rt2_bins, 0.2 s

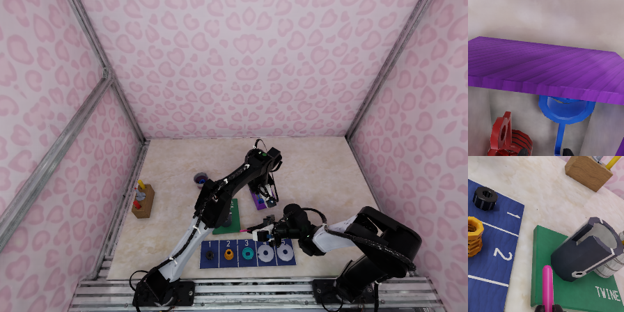R 190 2 82, 15 92 -36, 86 6 51, 6. L 383 -51 37, 5 -5 -100, -36 93 -7, 24. Camera -115 61 884, 64 0 -77, -1 -100 -1

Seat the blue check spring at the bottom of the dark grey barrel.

0 128 128 128 128 128 128 255 128 128 128 128 128 128 189
